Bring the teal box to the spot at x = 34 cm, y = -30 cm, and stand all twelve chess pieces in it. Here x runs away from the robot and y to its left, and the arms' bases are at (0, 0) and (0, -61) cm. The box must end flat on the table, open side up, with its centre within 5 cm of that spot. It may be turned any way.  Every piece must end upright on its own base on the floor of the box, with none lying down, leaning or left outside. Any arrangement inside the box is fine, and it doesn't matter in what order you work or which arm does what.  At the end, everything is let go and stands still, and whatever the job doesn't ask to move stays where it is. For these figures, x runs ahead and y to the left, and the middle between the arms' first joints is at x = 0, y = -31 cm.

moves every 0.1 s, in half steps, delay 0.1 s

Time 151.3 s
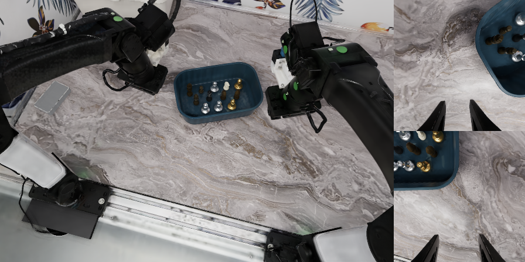C567 R547646326497598521598499518048 L467652346506598519592502461032

R499490490 L506486500502502493500
R499494494 L507486502502502493500
L507486502502502493500
L508486500502502493500
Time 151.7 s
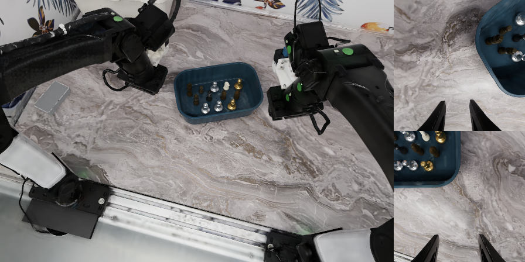C567 R547644325496597522598500518048 L467652346506598519592502461032

L508486500502502493500
L507486502502502493500
L507486502502502493500
L506486500502502493500
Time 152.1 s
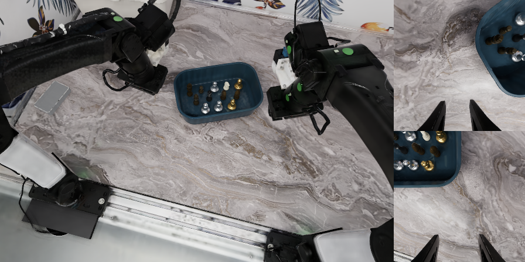C567 R547644325496597522598500518048 L467652346506598519592502461032

L508486500502502493500
L506486500502502493500
L506486500502502493500
L507486502502502493500
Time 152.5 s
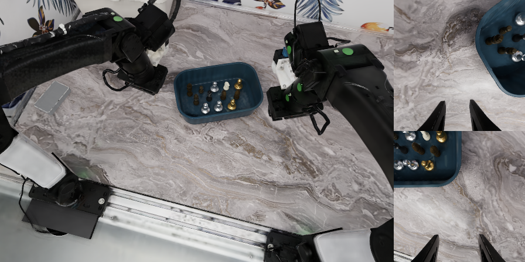C567 R547644325496597522598500518048 L467652346506598519592502461032

L506486500502502493500
L506486500502502493500
L508486500502502493500
L508486500502502493500
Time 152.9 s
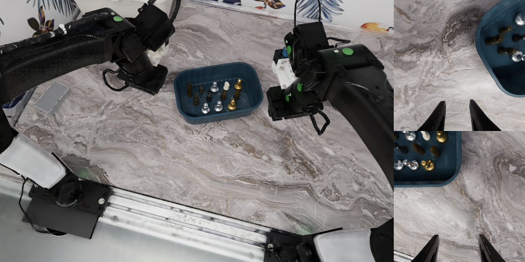C567 R547644325496597522598500518048 L467652346506598519592502461032

L506486500502502493500
L507486502502502493500
L507486502502502493500
L506486500502502493500
L508486500502502493500
L508486500502502493500
L506486500502502493500
done
